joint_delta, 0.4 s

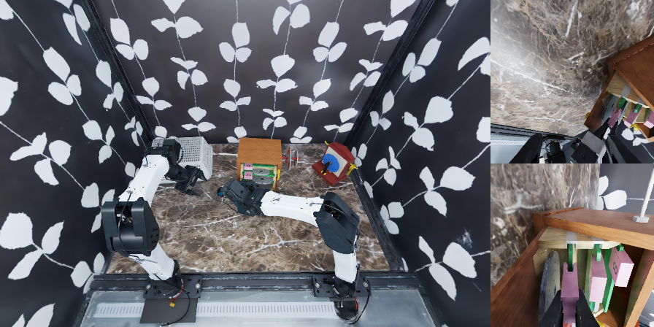R joints 58 113 82 -22 47 -45, 354 37 138, 83 -4 -56, 56 -4 83, 14. L joints 1 95 84 -71 30 -62, 321 224 177, 11 -51 -85, 86 -38 34, 60. Camera -122 56 856, 64 -1 -77, -1 -100 1

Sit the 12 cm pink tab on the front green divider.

R494508505512493494486 L500500500500500500501
